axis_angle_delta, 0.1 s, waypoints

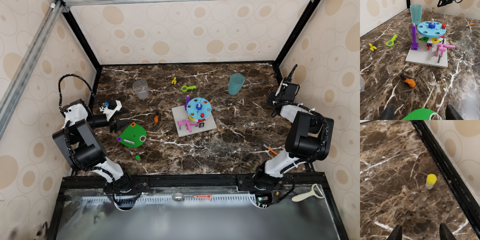R 406 -449 95, 66 -30 -68, -40 -92 3, 45. L 268 288 181, 35 -85 -38, -92 -38 0, 58. Camera -150 43 923, 47 1 -88, -2 -100 -2

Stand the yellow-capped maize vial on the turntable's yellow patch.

right position: 1.6 -0.8 0.8; rotation: 0.48 -0.17 0.86 3.4; gripper: 4.5
left position: -0.1 0.0 0.0; rotation: -0.74 -0.62 0.25 0.3; gripper: 5.9
